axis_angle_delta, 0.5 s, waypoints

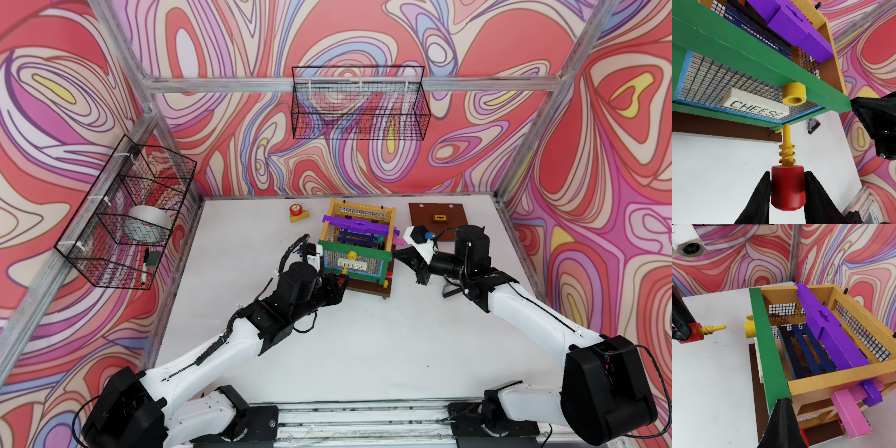R 334 -95 222, 46 83 -32, 88 -47 7, 0. L 275 48 203, 63 -61 -48, -20 -72 66, 21. Camera -119 63 905, 63 -1 -77, -2 -100 -1

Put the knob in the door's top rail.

right position: -0.6 0.4 -1.1; rotation: -0.19 0.94 0.29 2.6
left position: -0.1 -0.8 0.2; rotation: -0.74 0.19 -0.65 1.9; gripper: 0.0
